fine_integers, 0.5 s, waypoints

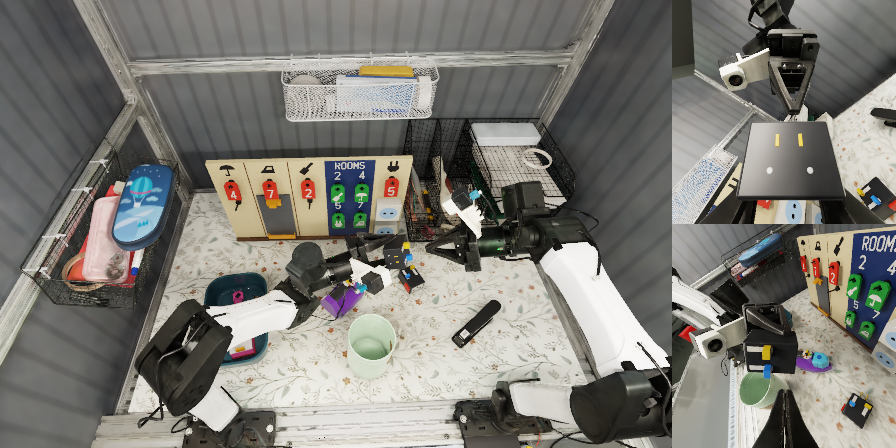R 267 -144 317, 19 90 -40, 85 -36 -39, 0. L 282 -67 295, 26 -95 14, -49 -26 -83, 48. Camera -112 57 900, 61 -1 -79, -4 -100 -2
26723,-14371,31736,-18694,-9277,-8522,0,28226,-6684,29514,7840,-17590,21895,4803

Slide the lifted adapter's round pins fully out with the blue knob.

27402,-10883,29581,-18953,-9110,-8636,0,28243,-6684,29430,7903,-17579,21860,411
